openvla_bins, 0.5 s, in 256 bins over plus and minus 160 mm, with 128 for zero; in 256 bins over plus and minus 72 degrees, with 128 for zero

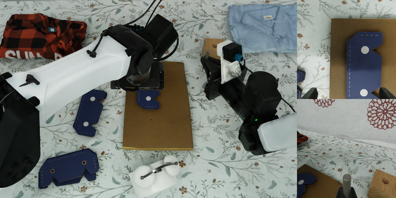R 147 -96 713, -47 -71 52, 88 -41 24, 6. L -28 -47 728, -3 13 99, 100 1 2, 79. Camera 696, 1 -48 -88

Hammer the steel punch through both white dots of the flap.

128 128 128 128 128 128 0 19 150 119 141 126 127 178
